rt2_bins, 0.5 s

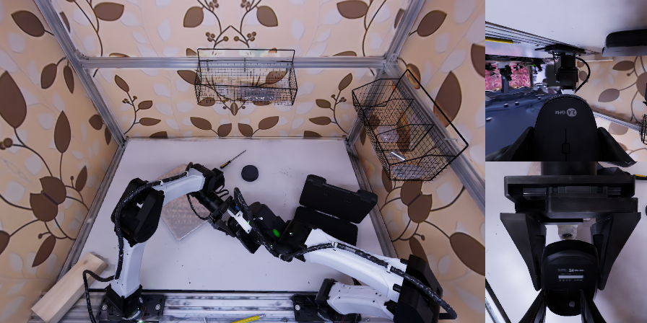R 193 -45 155, 43 50 -76, 76 -65 0, 30. L 213 -30 138, -60 -74 -30, 78 -63 0, 58. Camera -127 -54 893, 63 1 -77, 0 -100 -1

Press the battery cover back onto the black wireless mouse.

0 127 128 129 128 128 128 193 128 128 128 128 127 128 210
